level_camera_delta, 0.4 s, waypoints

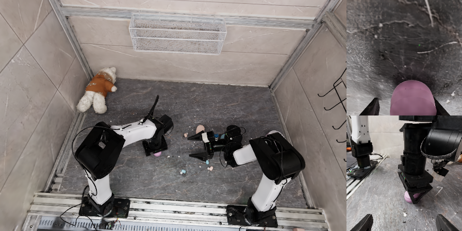R 102 749 330, -100 6 -4, -4 -1 100, 75. L -64 851 347, -2 100 -1, 93 2 36, 57. Camera 869, 2 83 55, 100 -3 0

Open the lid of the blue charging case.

R510500550494518491494 L520450520505505489524
